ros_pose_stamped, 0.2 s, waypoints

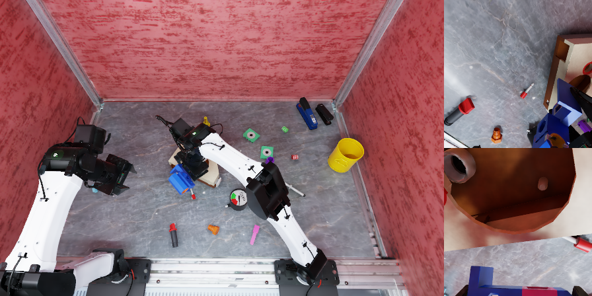R 321 92 100, -3 28 -96, -73 -66 -17, 64. L 233 251 224, 24 -26 -94, 87 -37 33, 47. Camera -83 -38 924, 52 1 -85, 1 -100 -1
right_pose: {position: {x: 0.3209, y: 0.0919, z: 0.0997}, orientation: {x: -0.909, y: 0.392, z: 0.068, w: 0.126}}
right_gripper: {position: 0.0639}
left_pose: {position: {x: 0.2328, y: 0.2513, z: 0.2241}, orientation: {x: 0.828, y: 0.531, z: 0.032, w: 0.176}}
left_gripper: {position: 0.0471}

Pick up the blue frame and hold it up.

right_pose: {position: {x: 0.3051, y: 0.0991, z: 0.0997}, orientation: {x: -0.865, y: 0.467, z: 0.147, w: 0.112}}
right_gripper: {position: 0.0223}
left_pose: {position: {x: 0.2304, y: 0.2406, z: 0.2281}, orientation: {x: 0.848, y: 0.495, z: 0.048, w: 0.183}}
left_gripper: {position: 0.0504}
